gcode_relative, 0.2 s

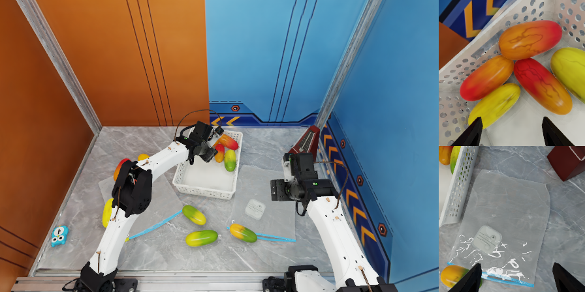R 273 -289 186, 51 2 -86, 5 -100 1, 79. L 542 -11 86, 62 -22 -75, -64 -69 -33, 68. Camera -136 -58 890, 65 -1 -76, 0 -100 1

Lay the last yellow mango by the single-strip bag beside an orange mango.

T1 G91 G1 X0.0 Y0.0 Z0.0 A0.0 B0.0 C0.0 S79.9
T2 G91 G1 X-1.6 Y7.3 Z1.0 A8.9 B-1.8 C-8.5 S68.5
